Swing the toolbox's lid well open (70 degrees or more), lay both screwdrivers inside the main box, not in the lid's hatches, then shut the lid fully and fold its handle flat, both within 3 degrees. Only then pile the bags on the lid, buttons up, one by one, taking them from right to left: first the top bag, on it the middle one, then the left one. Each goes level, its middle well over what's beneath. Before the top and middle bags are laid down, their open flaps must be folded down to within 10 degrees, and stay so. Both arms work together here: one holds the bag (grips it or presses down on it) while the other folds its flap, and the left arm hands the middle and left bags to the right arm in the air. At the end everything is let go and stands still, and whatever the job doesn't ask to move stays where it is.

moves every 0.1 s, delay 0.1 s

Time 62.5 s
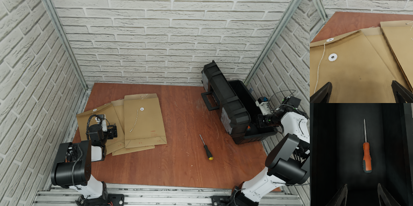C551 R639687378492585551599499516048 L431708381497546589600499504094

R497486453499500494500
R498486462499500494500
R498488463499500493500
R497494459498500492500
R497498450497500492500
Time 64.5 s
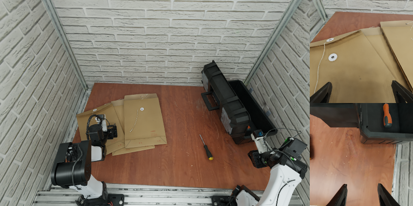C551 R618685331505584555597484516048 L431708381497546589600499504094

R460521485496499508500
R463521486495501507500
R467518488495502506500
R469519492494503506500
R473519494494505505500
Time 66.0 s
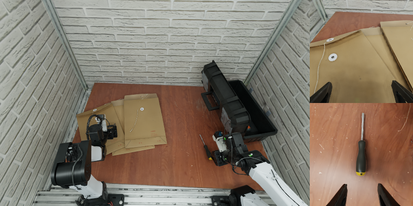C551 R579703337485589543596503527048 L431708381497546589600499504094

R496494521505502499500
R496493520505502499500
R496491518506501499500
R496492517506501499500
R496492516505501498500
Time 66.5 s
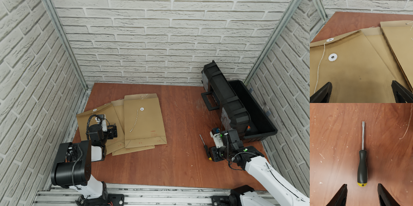C551 R577704342485589544596504526048 L431708381497546589600499504094

R496493516504501498500
R498492514504501498500
R499492511505501498500
R500492508505501498500
R501492507504501498500
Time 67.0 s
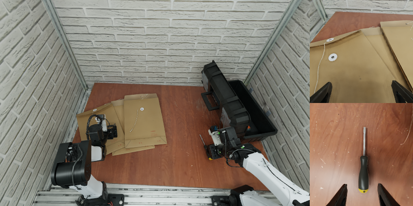C551 R576704344485588544596503526048 L431708381497546589600499504094

R501493506504501498500
R501493506504501498500
R501494505503501499500
R501495504
R501497503
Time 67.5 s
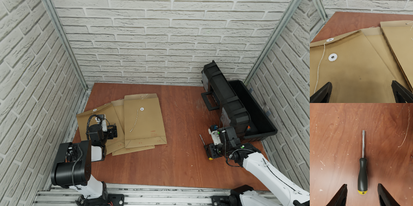C551 R576702346486588546597501526048 L431708381497546589600499504094

R501498501
hold
hold
hold
hold
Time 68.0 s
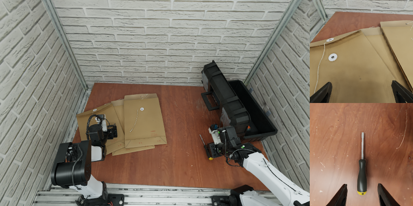C551 R576702346487587547597501526048 L431708381497546589600499504094

hold
R499511504500501500500
R499521509500502500500
R499530511
R500536509498502499500
R500526505
R500521506
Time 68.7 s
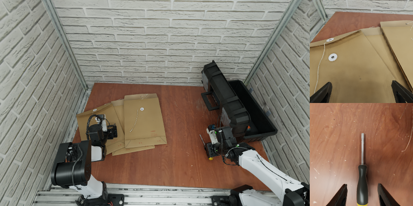C551 R575708349487587547597501524048 L431708381497546589600499504094

R500519505
R501522503
R502520499
R502517499
R503517498
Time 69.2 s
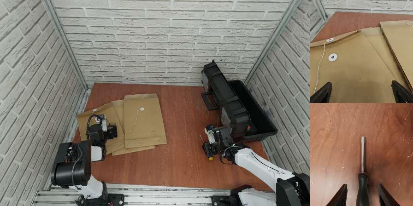C551 R574712352487586549597501524048 L431708381497546589600499504094

R503519497
R503520496497501499500
R503520497497501499500
R503518496
R504515495
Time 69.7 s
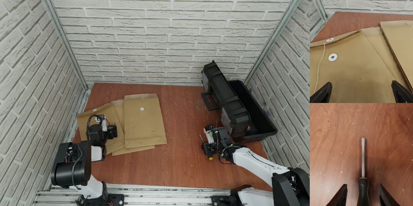C551 R574715354487586549597501524048 L431708381497546589600499504094

R504512494
R504512493497501499486
R504512493497501499486
R505512492497501499493
R504511493497501499500
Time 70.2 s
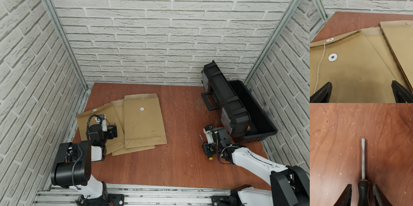C551 R574716354487586549597501524034 L431708381497546589600499504094

R503506496
R501502499
R501500500500500500466
R500500500500500500466
R500500499500500500484
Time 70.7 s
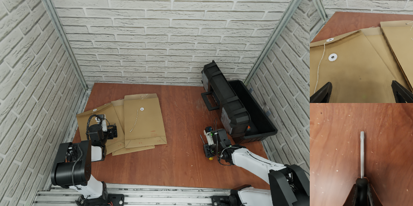C551 R575718353488587548597501523017 L431708381497546589600499504094

R500501499500500500484
R500500499500500500484
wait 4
R504495487
R507489475500499499490
R513484464499499498490
R515480462499499497490
R512489470497499496490
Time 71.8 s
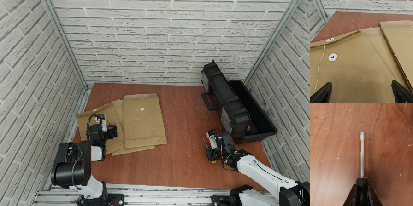C551 R577714346487585551597501523017 L431708381497546589600499504094

R516493467494500495490
R520493463493500494490
R517493469495500495490
R521490469496501495490
R524490468494502494490
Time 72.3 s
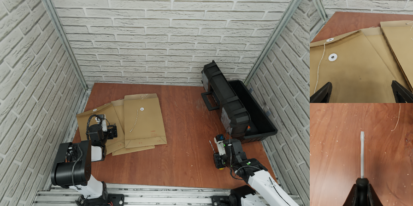C551 R582708336490585553598499520017 L431708381497546589600499504094

R522492472493501495490
R523485474495501495490
R526478477497501495490
R520480482498500497490
R517480484498499497490
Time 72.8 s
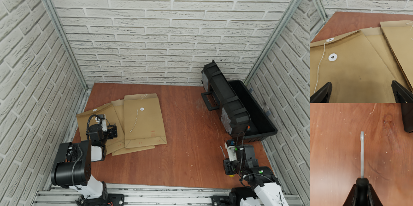C551 R594704327501587550599493510017 L431708381497546589600499504094

R515482486497497498490
R518478489498498498490
R520476493500498498490
R517476497500496499490
R517477499500496499490
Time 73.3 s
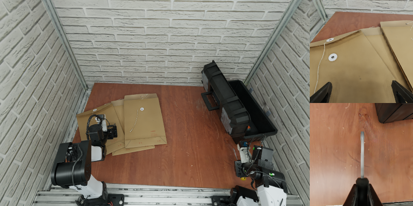C551 R605699322509588546599489500017 L431708381497546589600499504094

R521474504501496500490
R526470509502497499490
R528468517503497499490
R527468524504495499490
R527468529505496499490
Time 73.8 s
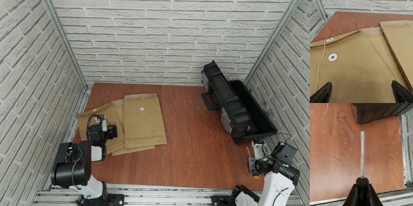C551 R617692322513590542599489492017 L431708381497546589600499504094

R519474523506496498490
R516474529507496498490
R514476534506496499490
R518471543507497499490
R514476536507497499490
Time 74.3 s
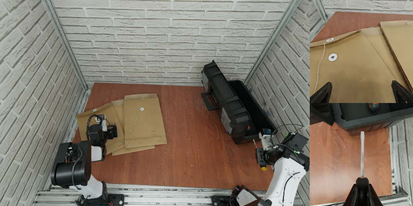C551 R625686331512590543599489493017 L431708381497546589600499504094

R510480537506497500490
R507480540506496500490
R508478550507495501490
R507482539506497500490
R505485539506497501490
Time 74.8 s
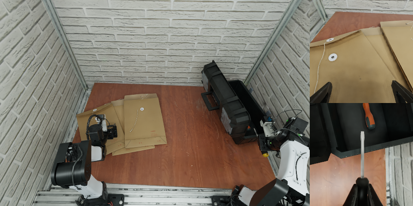C551 R630683345509589544600491497017 L431708381497546589600499504094

R502486543506496501490
R503487552506494502490
R502487541506495501490
R502490540506495501490
R500492543506494502490
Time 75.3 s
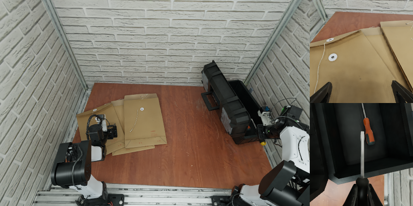C551 R632682358506589545600493500017 L431708381497546589600499504094

R500494552506493503490
R499494542506494503490
R500497541506494502490
R500500542506494503490
R501505550506493503490
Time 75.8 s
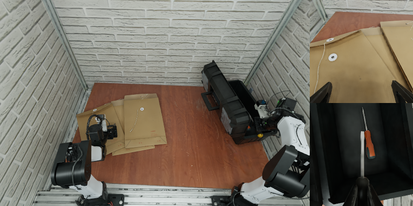C551 R634685371502589546600495505017 L431708381497546589600499504094

R499503540506494503490
R499506537505494503490
R499508538506494503490
R501514545506493503490
R498511535505494502490
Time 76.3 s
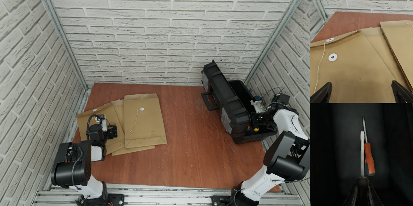C551 R636693383498588547600498509017 L431708381497546589600499504094

R496514532505494502490
R494515532505494502490
R494520535505493502490
R491524533504493502490
R489522528504494502490
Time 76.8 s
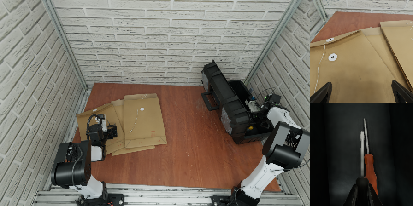C551 R636704391494589545599500513017 L431708381497546589600499504094

R490510523505495502490
R489508520505495502490
R489509517504496502490
R487512515503496503490
R487511512502496503490
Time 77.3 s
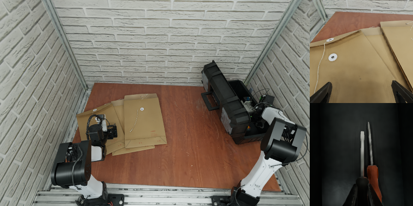C551 R635710397493588547599499516017 L431708381497546589600499504094

R487511509501497503490
R488510508501497503490
R487511507501497503490
R487512507501497503490
R487513506501497503490
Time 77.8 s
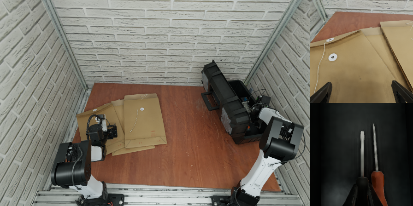C551 R633713398493588548599499517017 L431708381497546589600499504094

R488512507501497503490
R489509507501497503490
R491506507501497503490
R491504506501498503490
R491503505501498503490
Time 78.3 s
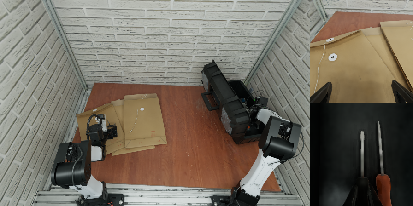C551 R632716399492588548599499517017 L431708381497546589600499504094

R491504505501498503490
R491504504500497503490
R492503504500497503490
R495502503
R498498502
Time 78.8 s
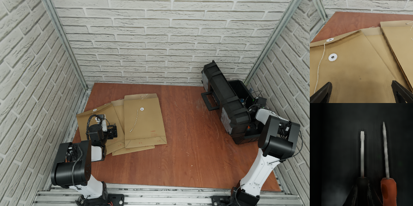C551 R630717399490588547598502518017 L431708381497546589600499504094

R500496502
R501496502
R501496502
R501497501
hold
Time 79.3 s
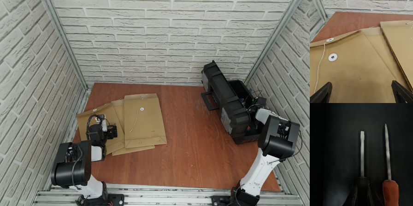C551 R629717400489587548598502519017 L431708381497546589600499504094

hold
hold
hold
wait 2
R501499500500500499514
R501499500500501499505
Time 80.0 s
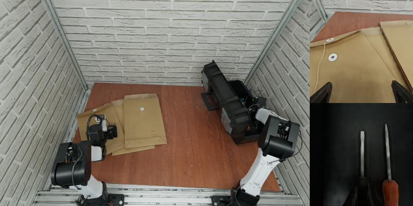C551 R629717400488587548598502519018 L431708381497546589600499504094

hold
hold
hold
hold
hold
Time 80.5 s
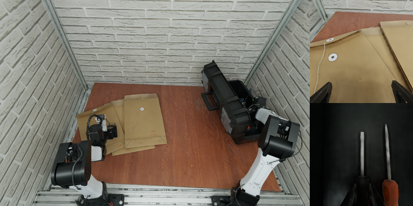C551 R629717400489587548598502519022 L431708381497546589600499504094

R501497499500500500516
R501494499501500500516
R501478493501500500509
R503463488
R504448483
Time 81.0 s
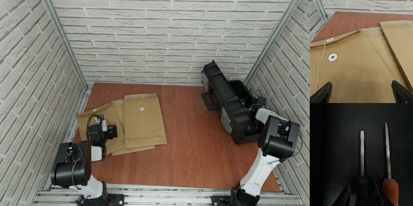C551 R629716399489588547598502519038 L431708381497546589600499504094

R505439481
R506439474502500499506
R504444465502501499506
R501449454503501498510
R499451447504501497507
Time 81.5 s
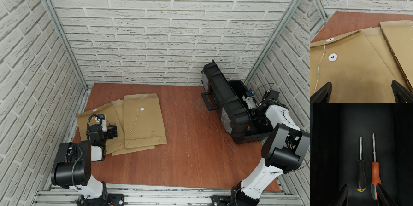C551 R631693393492585552598498518045 L431708381497546589600499504094

R497455441505501496500
R497457441506500495500
R495460442507500493500
R493462442508500493500
R489466444509499491500
